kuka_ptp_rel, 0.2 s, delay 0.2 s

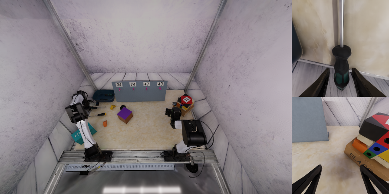R joints 0 89 26 35 8 0, 392 -332 92, 87 -15 -46, -14 -99 7, 87. L joints 28 145 126 -63 3 110, 466 542 18, 16 2 -99, -98 -12 -16, 51. Camera -142 -67 893, 66 0 -75, 0 -100 0

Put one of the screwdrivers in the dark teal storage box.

L: PTP_REL {A1 0.06, A2 0.38, A3 0.22, A4 -0.09, A5 0.26, A6 0.09}
L: GRIP(46.0)
